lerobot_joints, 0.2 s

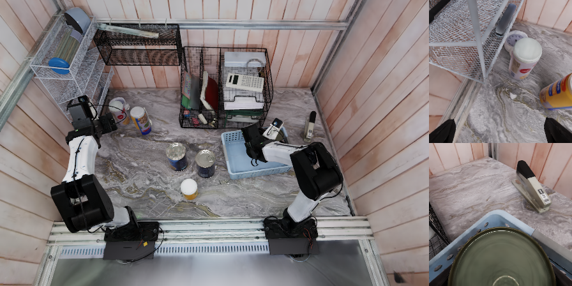R joints 26 95 46 -6 57 49, 367 -279 95, 64 -62 -46, -69 -73 2, 75. L joints 21 78 60 -23 1 0, 376 444 197, 71 26 -66, 35 -94 0, 87. Camera -189 0 948, 53 -2 -85, -2 -100 1
{"right_j1.pos": 26.2, "right_j2.pos": 95.5, "right_j3.pos": 45.8, "right_j4.pos": -5.6, "right_j5.pos": 56.9, "right_j6.pos": 49.2, "right_grip.pos": 86, "left_j1.pos": 20.8, "left_j2.pos": 78.2, "left_j3.pos": 60.5, "left_j4.pos": -23.0, "left_j5.pos": 0.7, "left_j6.pos": -0.3, "left_grip.pos": 100}

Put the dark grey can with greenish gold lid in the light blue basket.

{"right_j1.pos": 26.0, "right_j2.pos": 95.4, "right_j3.pos": 45.5, "right_j4.pos": -5.6, "right_j5.pos": 55.9, "right_j6.pos": 48.7, "right_grip.pos": 100, "left_j1.pos": 20.8, "left_j2.pos": 78.2, "left_j3.pos": 60.5, "left_j4.pos": -23.0, "left_j5.pos": 0.7, "left_j6.pos": -0.3, "left_grip.pos": 100}
